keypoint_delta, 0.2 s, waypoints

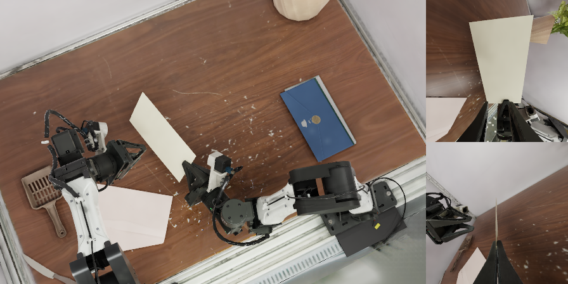R -60 1266 324, -62 8 78, 67 57 47, 2. L -179 1239 349, 66 59 46, 48 -80 35, 35. Camera 1398, 0 96 29, 100 0 0

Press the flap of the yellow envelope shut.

R504495521513512510503513499 L501495498504491502500500502
